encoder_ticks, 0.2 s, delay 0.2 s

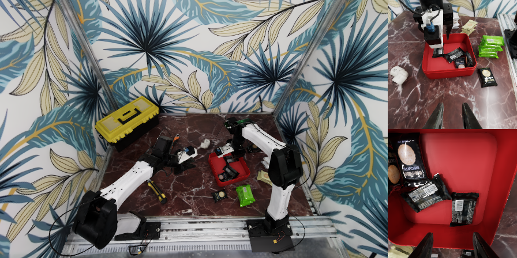R joints 20 112 93 -73 -1 -85, 339 -174 94, -6 0 -100, 96 27 -5, 48. L joints -26 76 50 -21 43 37, 251 53 174, 13 -83 -53, -99 -16 1, 22. Camera -109 70 895, 62 -3 -78, -2 -100 2
2277,3321,3108,1221,2040,1079,48,1747,2908,2618,1804,2536,2468,22

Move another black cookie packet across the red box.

2224,3244,3004,1161,1869,1029,40,1747,2908,2618,1804,2536,2468,22
